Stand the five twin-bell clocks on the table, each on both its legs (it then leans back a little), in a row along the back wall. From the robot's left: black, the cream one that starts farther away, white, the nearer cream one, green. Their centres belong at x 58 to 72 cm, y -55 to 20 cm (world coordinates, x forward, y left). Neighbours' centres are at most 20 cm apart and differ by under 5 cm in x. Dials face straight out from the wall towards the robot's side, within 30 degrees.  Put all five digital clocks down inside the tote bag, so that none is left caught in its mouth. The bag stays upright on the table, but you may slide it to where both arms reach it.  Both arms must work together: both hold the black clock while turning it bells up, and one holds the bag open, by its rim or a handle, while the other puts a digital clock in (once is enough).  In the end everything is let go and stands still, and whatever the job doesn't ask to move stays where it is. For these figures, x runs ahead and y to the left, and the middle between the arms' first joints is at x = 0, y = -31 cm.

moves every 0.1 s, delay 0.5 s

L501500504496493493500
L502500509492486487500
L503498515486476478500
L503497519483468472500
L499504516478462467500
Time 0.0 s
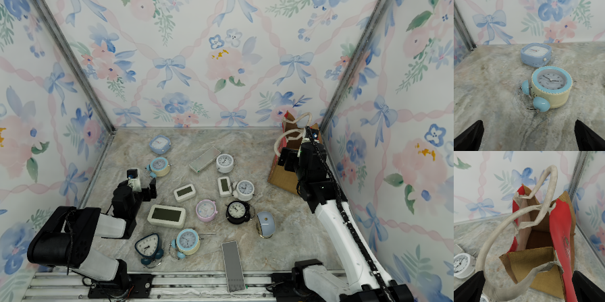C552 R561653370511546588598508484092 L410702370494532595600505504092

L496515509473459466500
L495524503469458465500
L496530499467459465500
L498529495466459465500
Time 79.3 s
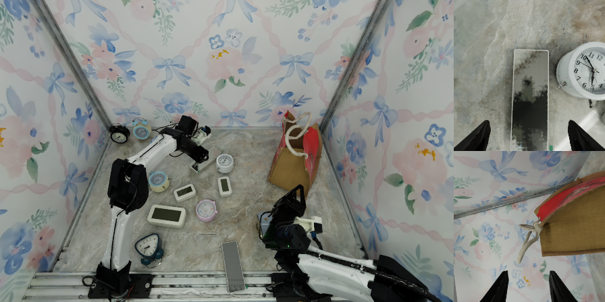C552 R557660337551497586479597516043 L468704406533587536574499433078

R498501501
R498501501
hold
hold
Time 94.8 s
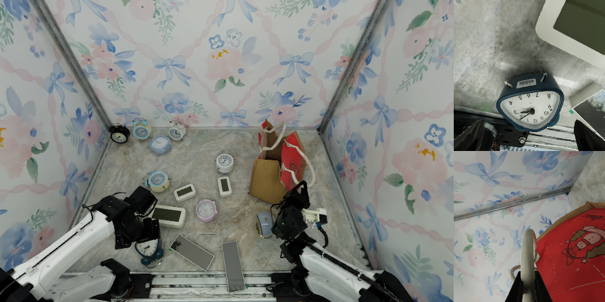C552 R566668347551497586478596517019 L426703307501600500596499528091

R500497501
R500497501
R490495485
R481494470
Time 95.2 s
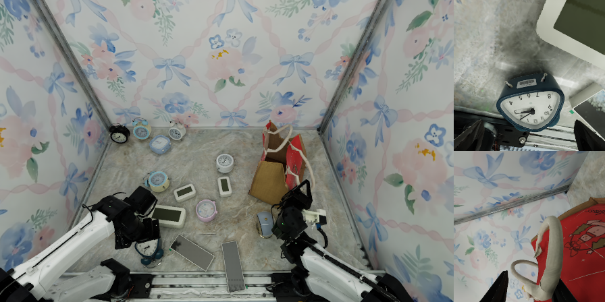C552 R566669347551497586476596517044 L426703307501600500596499528091

R479487464
R491481464498505499500
R505489475497508498500
R509495484497508498500
R509500492498506499500
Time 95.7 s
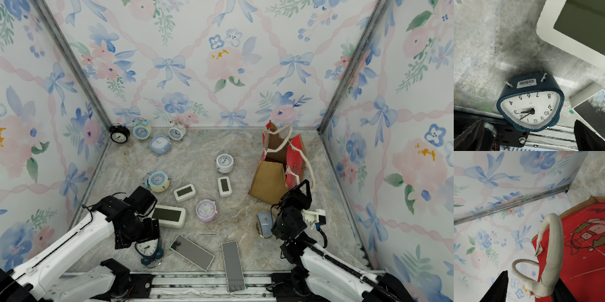C552 R561667345548497588475595517044 L426703307501600500596499529091

R506503495498503498500
R504504496
R503504497
R501505498
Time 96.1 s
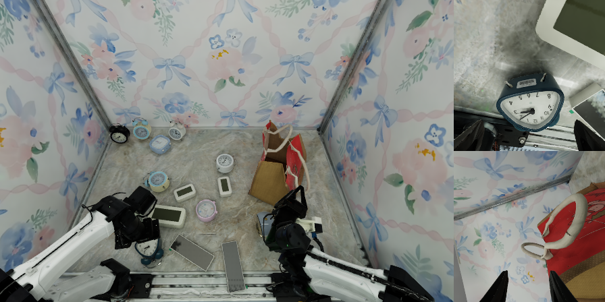C552 R558661337549496587473595519044 L426703307501600500596499529091

R500503499
R499502500
hold
hold
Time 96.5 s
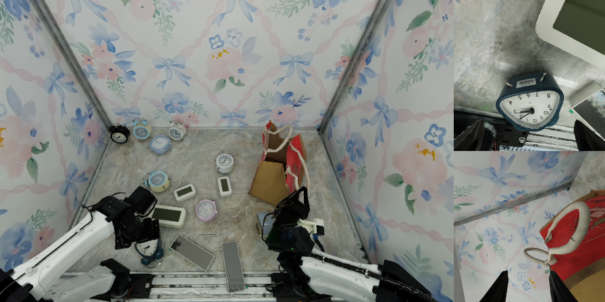C552 R559661336552497585474595519044 L427703307501600500596499528091

hold
R495496496496492494527 L500505500
R490492491492485487527 L500510500
R483487486487475479514 L501513501500501500500
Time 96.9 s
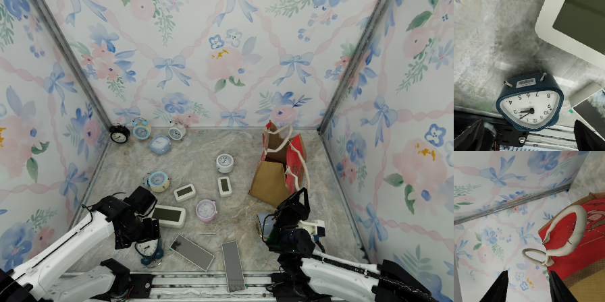C552 R559662335552497586476595518044 L427703307501600500596499528091

R477486485481469470500 L502513503
R467489485474463459500 L502508504
R464490480470456454500 L502504504
R468489472465452453500 L502501504
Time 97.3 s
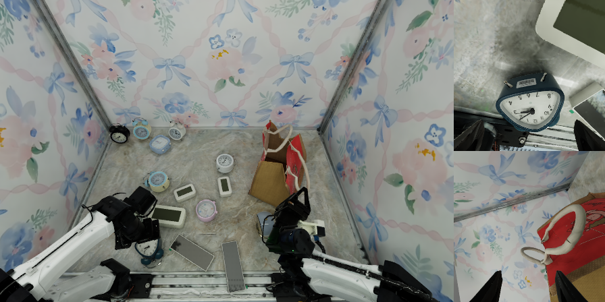C552 R558661334547497588477596515070 L426704307501600499596499528091

R472488465461449451500 L502501503
R474491464456448448500 L501501502
R475496464452448443500 L501501502
R474505472450448441500
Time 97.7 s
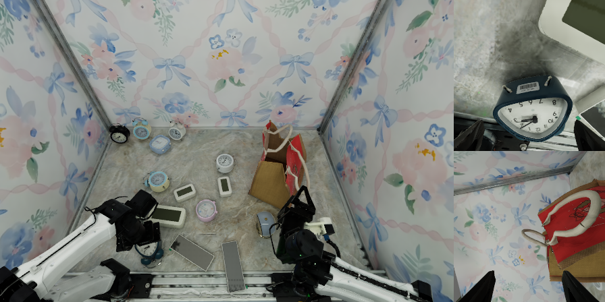C552 R552654331527500596489599503070 L426707306501600500596499528091

R472516480450450441500
R466532494455452446500
R453543502459450454500
R442542514462448462500
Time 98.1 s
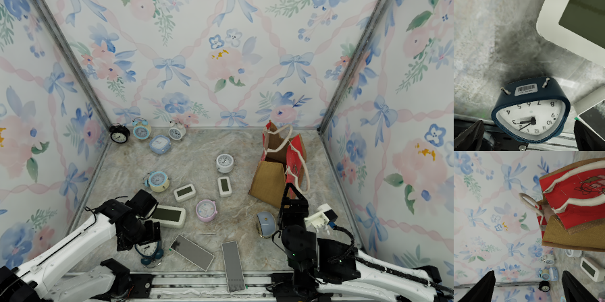C552 R541646327494516599518597486070 L426707307501600500596499528091

R438531525467449469500
R439531535471452474500
R443534539473455476500
R453542540477462480500
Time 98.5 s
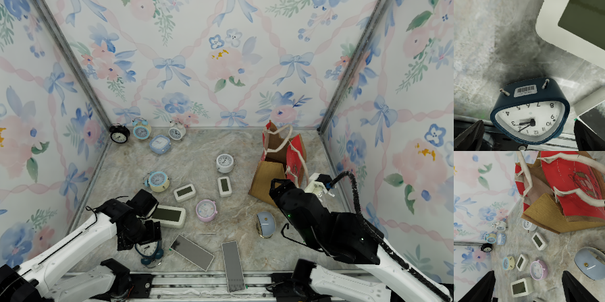C552 R534648328483565574573559465070 L427707307501600500596499528091

R461549540481468482500
R474561536485478486500
R482566535490486490500
R487566535494492495500
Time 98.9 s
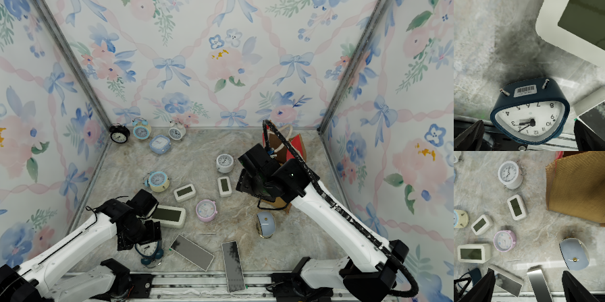C552 R513661341485592536598520490070 L427707307501600500596499528091

R487564538497496498500
R488555533
R490546529499499500500
R494527519
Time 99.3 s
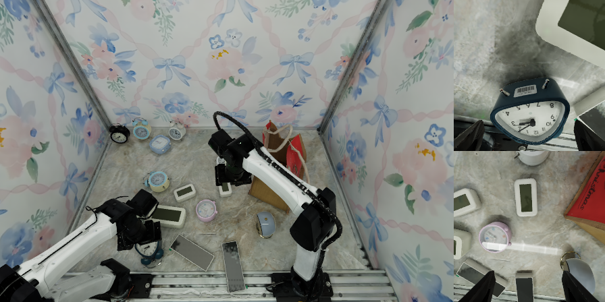C552 R501681353496599514599502515070 L427707307501600500596499528091

R497513514
R499504510
R500502508
R501502507
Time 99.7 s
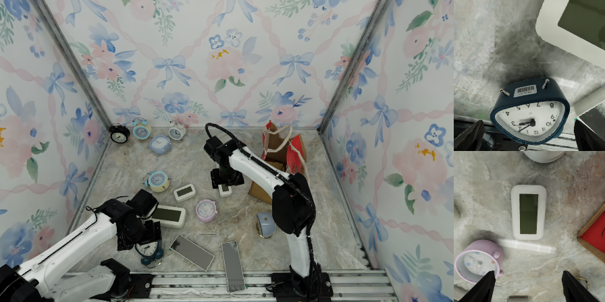C552 R498700361499600509598499520070 L427707307501600500596499528091

R501502507
R501502506
R500502505
R499501502
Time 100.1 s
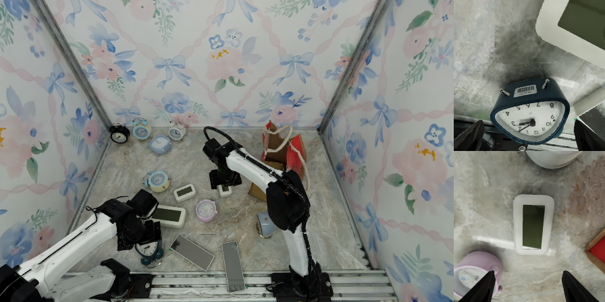C552 R497702363498600509598500521070 L427707307501600500596499528091

hold
hold
L500506501
L501512501
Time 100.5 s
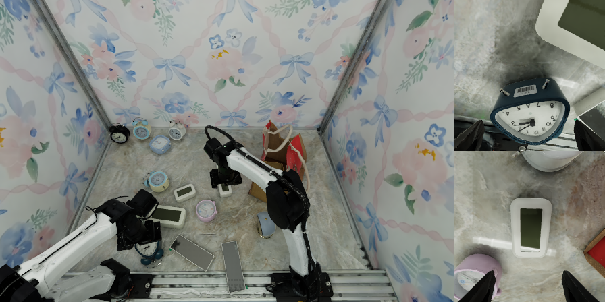C552 R497703364498600509598500520070 L427707307501600500596499528091

L501518501
L499523499
L499525499
L499526499
L500519500
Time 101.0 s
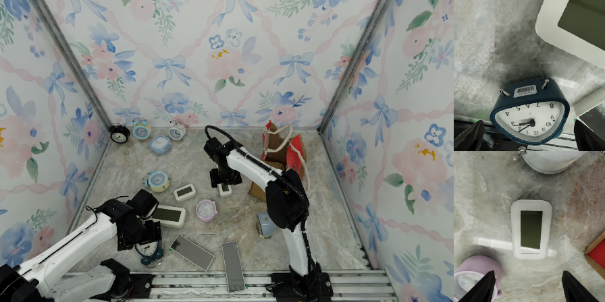C552 R497703364498600510598500520070 L427708308501600500596499528091

L500511501
L500505502
L499504500
L499504499
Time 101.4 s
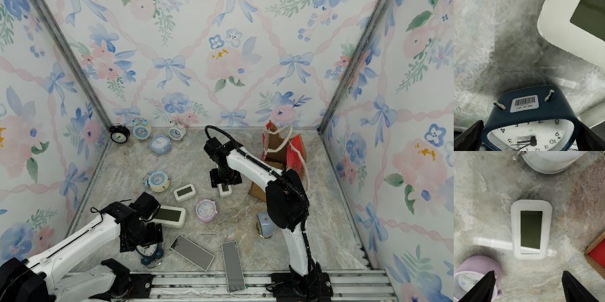C552 R497703364498600510598500520070 L427714307501600499596500528091

L498504498
L498504497
L498503498
L499501499
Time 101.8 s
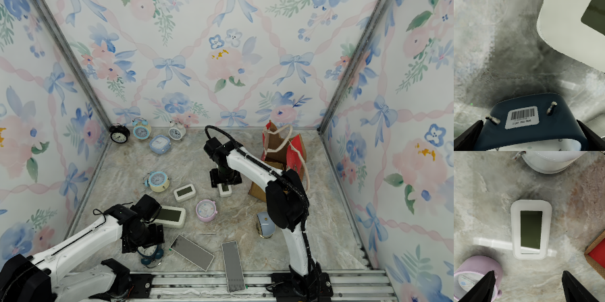C552 R497703364498600510598500520070 L427716308502600500596498528091

hold
hold
R500510503 L499500500500500501481
R500520506 L499500500500500501481
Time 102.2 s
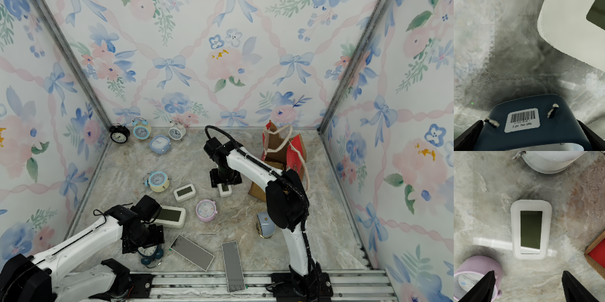C552 R497703364498600510598500520070 L427717307501600500596499527091

R500529506 L499500500500500501486
R503535503 L499500500500500501486
R504534500 L499484500500500501486
R503530500 L499467500
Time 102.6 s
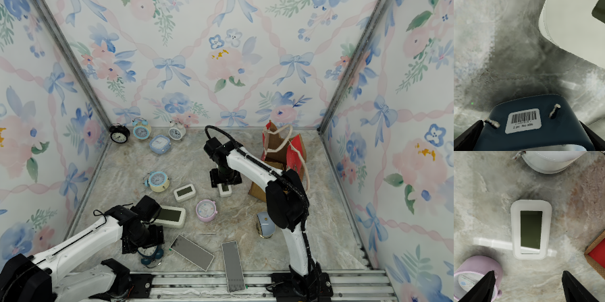C552 R497703364498599510598501520070 L427717307501600500596499527086

R502525500 L499452501
R503522500 L500445503501498499490
R503516499 L488453509499484499490
R503511499 L476463515497469500490
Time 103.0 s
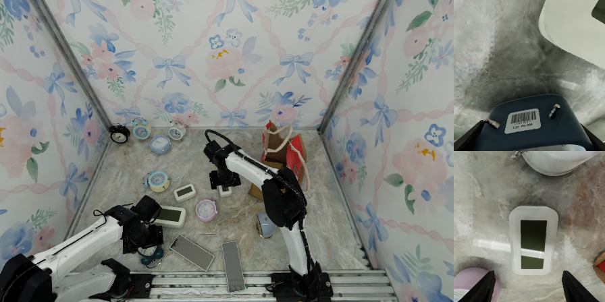C552 R497711365498600509598500519070 L427717307501600500596499527086

R503507499 L464472528496451500490
R504507498 L461477538497441499490
R505507497 L458483546499434498490
R505506497 L459487549501431498490
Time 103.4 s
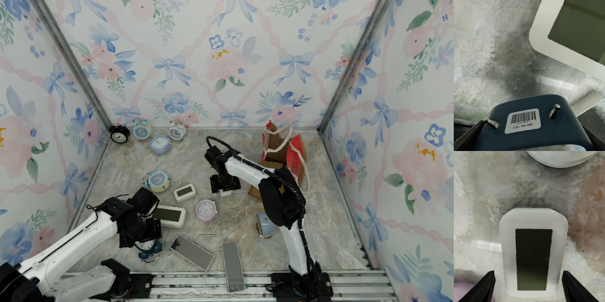C552 R497716365497599510598501519070 L426703311501600503595498530086

R503504499 L459496551502429499490
R501502499 L460502555503428499490
L461508555504429499490
L462511554505431500490
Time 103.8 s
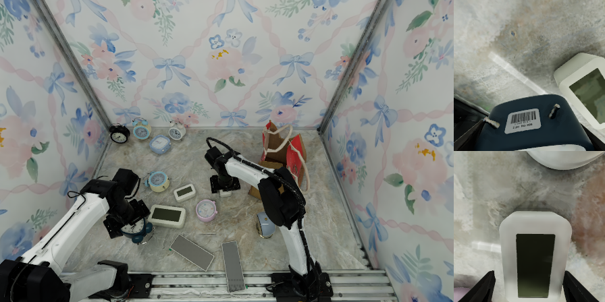C552 R497717366497599510598501519070 L413696322500600499563501577086

L473518542505447500490
L482524532505461500490
L492525519504477500490
L497524512504487499490
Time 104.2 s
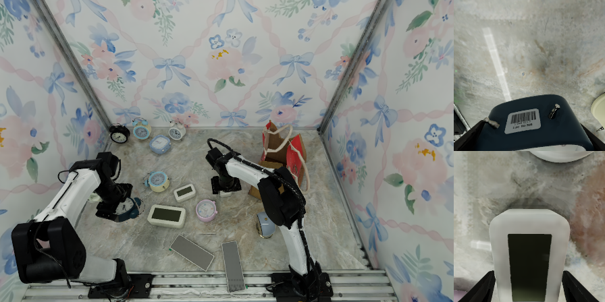C552 R498718365498599510598501519070 L398698337500600496497504600086

L500523505503493499490
L500521504503495499490
L501520504503496499490
L500520504503497499490
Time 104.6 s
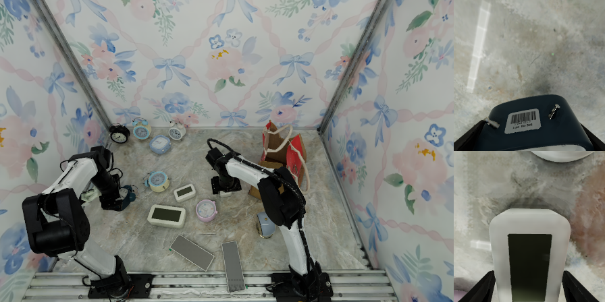C552 R498718365498600510598500519070 L390706348500600498455501589086

L500514504502498499490
L500507504
L501502505
L501500503
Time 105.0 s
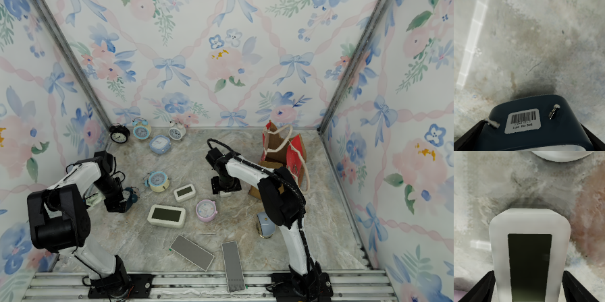C552 R498718365498600510598500519070 L390714348500600499451500587086

hold
hold
hold
R501500500500501500467 L502500500500499499514
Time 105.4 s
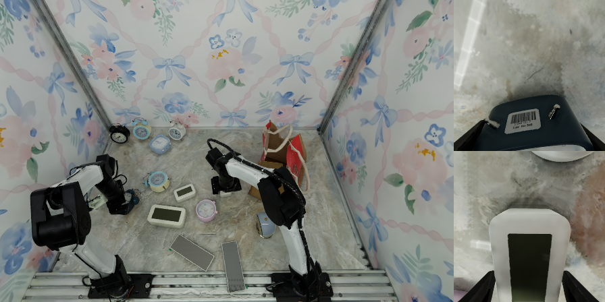C552 R498718365498600510598500519070 L390717348499600501450499587086

R500500500500501500467 L501500500500499499506
R500500500500501500482 L501500500500499499505
R500500500501501500486
R501500500501501500486
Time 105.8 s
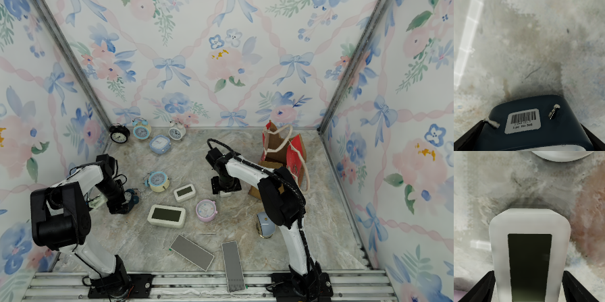C552 R498718365498600510598500519070 L390717349499600501450499586086

R501500500500501500486
hold
hold
R500484500 L500486500
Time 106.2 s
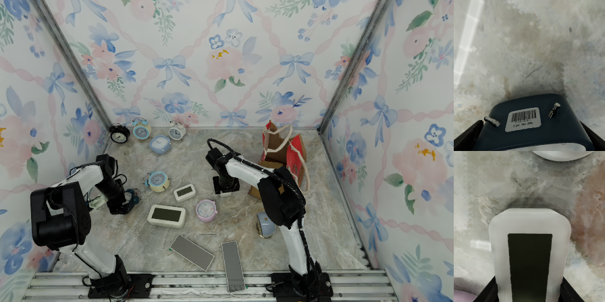C552 R498718365498600510598500519052 L390717349500600501449499586091

R500468500 L500472500
R500453500 L500459500
R499440502 L500451499
R506431491505501502490 L515450498503507504463
R516424477507503502490 L530451498505513508463
R527416462510504502490 L553455499510522516479
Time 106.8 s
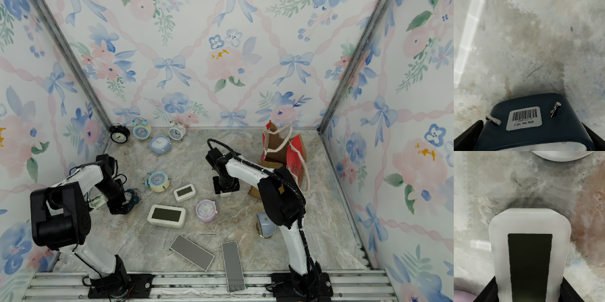C552 R498718365499600508598500519052 L390715349501600501449500586091

R532412455513506502490 L568456504514529521500
R534415451514506502490 L571457507518531525500
R536420452514507501490 L568461508519530527500
R541423458514508500490 L564461512521529529500
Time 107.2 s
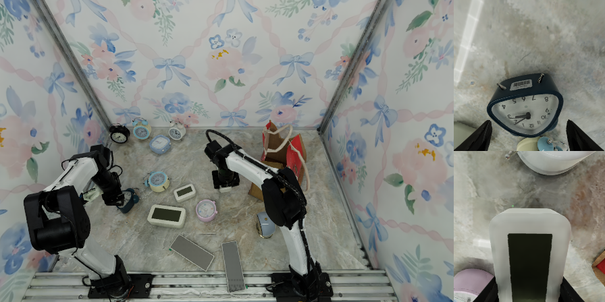C552 R499704364498599510598501518052 L393702351498600504452496588055

R546424463515508500490 L564457517524529529500
R554424478516509499490 L565453521526529528500
R559420491518508500490 L565455522526529528500
R564423511520508500490 L566456523526530529500
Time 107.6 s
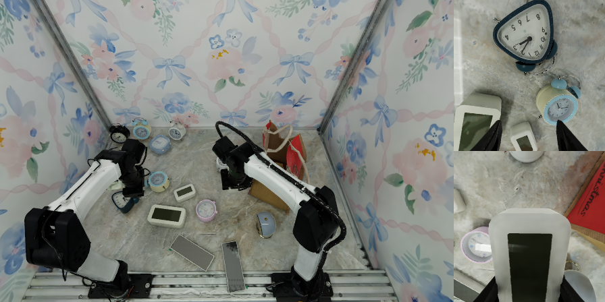C552 R508679349494597522599503513052 L420691352484596522491477597054

R571430524520507498490 L568453523526532529500
R576446525517505496490 L571450523527533529500
R578458521515503495490 L574448523527534529500
R578479504511502495490 L577448522527535529500
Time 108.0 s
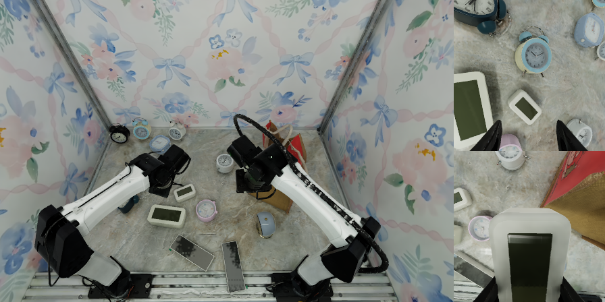C552 R520657341493593535600505507052 L445680355475584548533461586054

R575490493510501496490 L579447522527535529500
R569497486508502496490 L582446521527536528500
R563498488508504497490 L585443520528536527500
R548492495509504497490 L589443519528536526500
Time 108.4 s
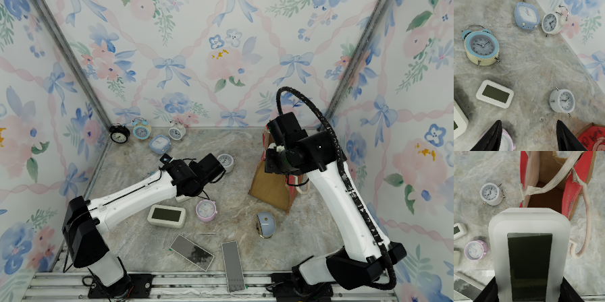C552 R545642350501587549600503492052 L469670360478565573571459558054

R537489499509505497490 L593443517529536525500
R518484503509501497490 L596450515530534523500
R506483505509498497490 L599457512530533522500
R500484505508497498490 L595471509530528517500
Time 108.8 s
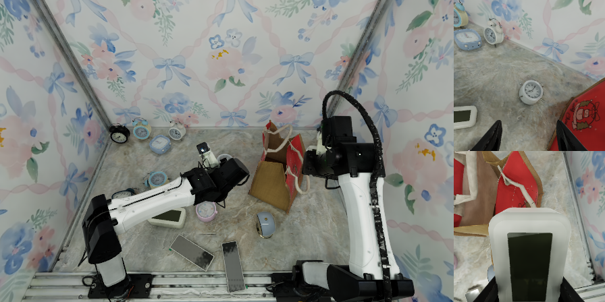C552 R572645345511587548597500478052 L494661366496545589595475517054

R500484504508497498490 L590480506530524513500
R500484504508498498490 L571485503526518508500
R500484504508498498490 L557483500523513504500
R500485503507498498490 L533475497517508499500
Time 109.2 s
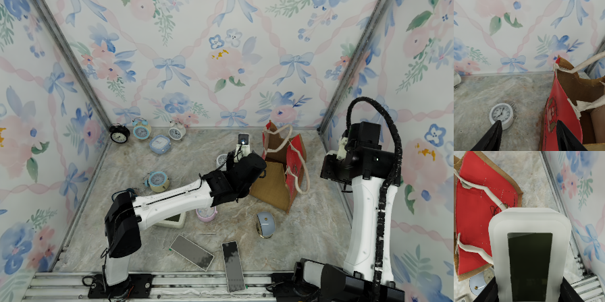C552 R582646344515587547596500471052 L521653373519527595598501480054

R500487502506499498490 L518467495513505495500
R501490502504499499490 L510469492509504494500
R501494502 L508472492507503493500
R500498501 L507475492506503493500
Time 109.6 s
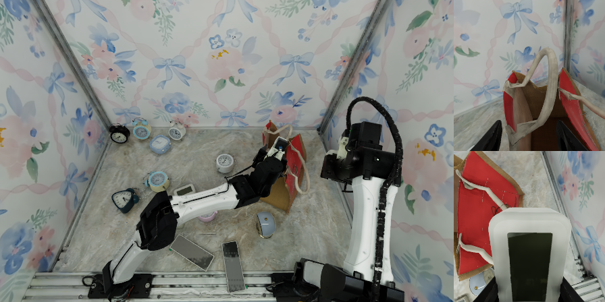C552 R581645344514586549596500473052 L544659377535514593590524463054

L507477492505503493500
L506480493504502494500
L503484496503501495500
L501490499502500497500
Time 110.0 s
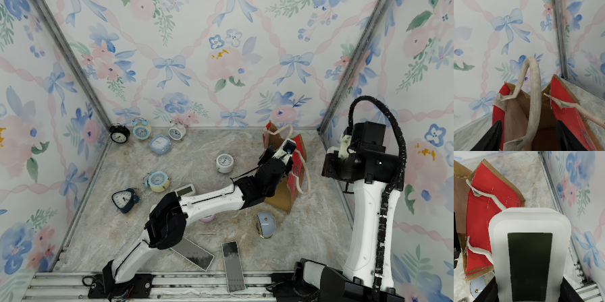C552 R582642345514583554597500474052 L547656378537508593589528463054

L499498501
L499501502
L499502501
L499502501
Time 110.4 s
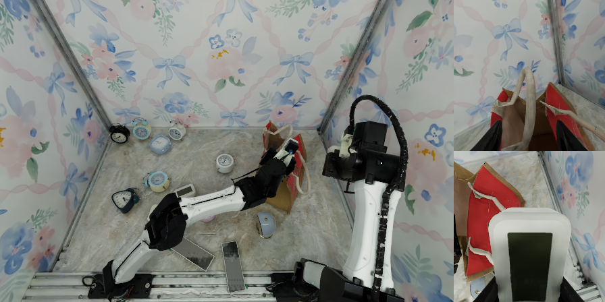C552 R582642345514583554597500474052 L549651376539503592589525461054

L499502501
L499502501
L499503501
L499503501
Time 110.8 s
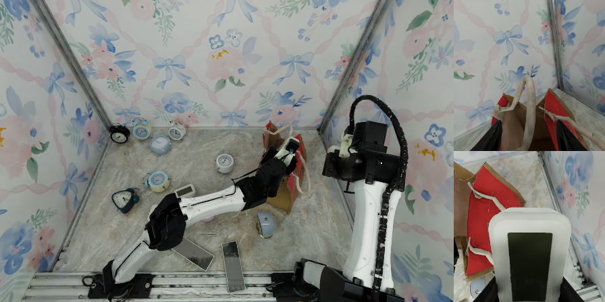C552 R582642345514583554597500474052 L549650375539501592589524462054

L499502501
L499503501
L500502500
L500502500
L500502500
L500502500
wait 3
L503501507499501499500
L507501513499503498500
L510502516499503498500
L510506518498503498500
L508508517498503500500
L507508513498503500500
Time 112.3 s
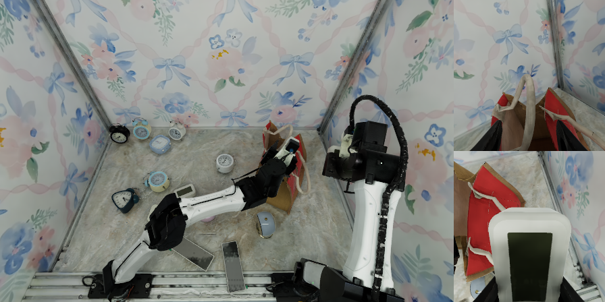C552 R582642345514583554597500474052 L549650375539502592589525462054

L507506510498502500500
L507505509
L506505509
L505507509
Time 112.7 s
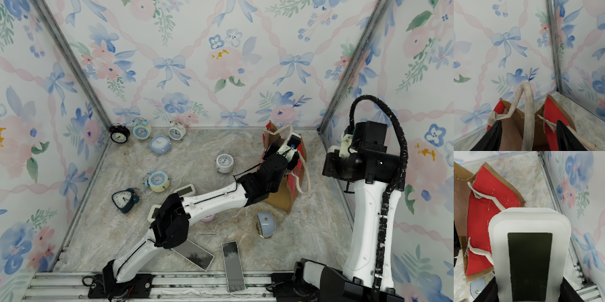C552 R582642345514583554597500474052 L552649380541501591589522460054

L504507510
L503507509
L502507507
L502507504
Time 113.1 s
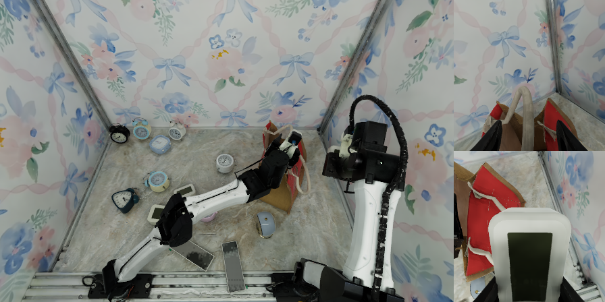C552 R582642345514583554597500474052 L554649383542501591589522459054

L502505503
L501504502
L501504502499501499460
L501504502499501500460
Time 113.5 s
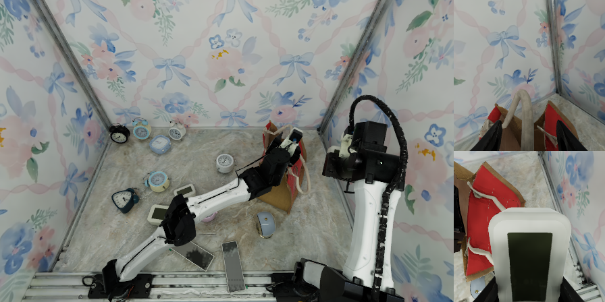C552 R582642345514583554597500474052 L554650385542502591589522459054

L501504502500501500471
L500504502500500500492
L500502501500500500495
L500502501500500500495
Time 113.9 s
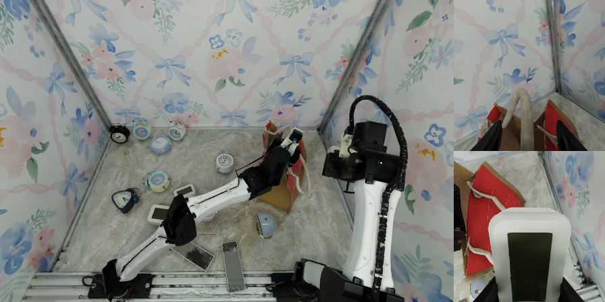C552 R582642345514583554597500474052 L555650385542502591588522458036

L500502501500500500495
L500502501
L500502501
hold
